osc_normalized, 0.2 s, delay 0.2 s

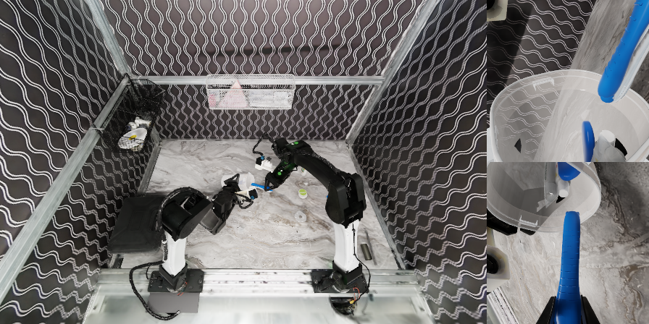R 344 -51 122, -16 45 -88, 71 -57 -42, 20. L 388 70 95, 91 -38 -16, -31 -37 -88, 76. Camera -126 58 886, 63 0 -78, 0 -100 0

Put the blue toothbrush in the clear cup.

[0.044, 0.086, -0.055, 0.007, -0.006, 0.024, 0.70, 0.007, 0.011, -0.003, 0.001, 0.000, 0.002, -0.49]
